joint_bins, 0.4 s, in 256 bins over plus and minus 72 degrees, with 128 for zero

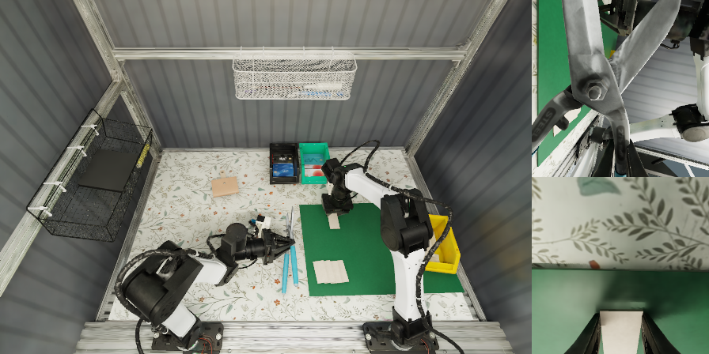R joints 18 126 97 -59 1 16, 402 -174 16, 1 0 -100, 3 -100 0, 35. L joints -35 92 22 59 43 -93, 233 2 128, 20 -97 -16, 20 -12 97, 13. Camera -108 61 900, 61 2 -79, 0 -100 -2

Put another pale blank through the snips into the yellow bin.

127 125 134 120 126 134 62 128 128 128 128 128 128 0
